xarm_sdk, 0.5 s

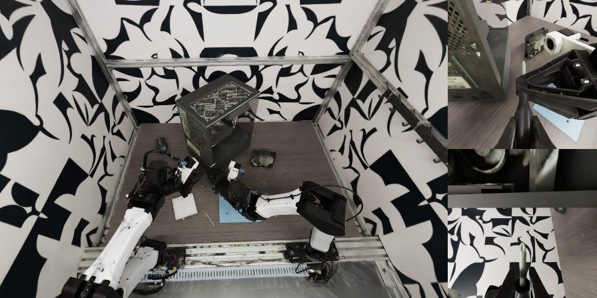R 288 108 214, 77 63 -2, -1 -2 -100, 15. L 261 150 214, 54 -69 -48, -79 -62 1, 18. Camera -105 68 887, 60 -4 -80, -5 -100 1
right.set_servo_cartesian([288.2, 108.1, 213.7, -91.1, -0.6, -50.7])
right.set_gripper_position(139)
left.set_servo_cartesian([261.3, 149.8, 213.8, 178.9, -61.5, -50.9])
left.set_gripper_position(168)

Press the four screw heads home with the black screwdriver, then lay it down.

right.set_servo_cartesian([276.8, 97.1, 212.8, -90.9, -1.2, -50.5])
right.set_gripper_position(306)
left.set_servo_cartesian([262.4, 150.7, 214.4, 180.3, -61.4, -51.7])
left.set_gripper_position(0)
